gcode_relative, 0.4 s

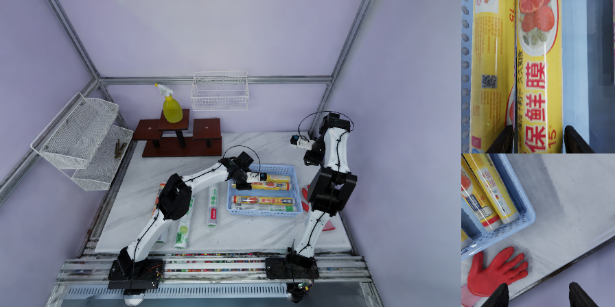R 407 -426 193, 20 7 -98, 85 -50 14, 54. L 368 -164 35, 14 -45 -88, -98 7 -20, 48. Camera -119 -71 884, 63 0 -78, -1 -100 -1

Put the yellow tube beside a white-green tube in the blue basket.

T1 G91 G1 X0.0 Y0.0 Z0.0 A0.0 B0.0 C0.0 S53.8
T2 G91 G1 X-3.4 Y11.0 Z76.5 A-2.0 B-4.1 C1.8 S46.9
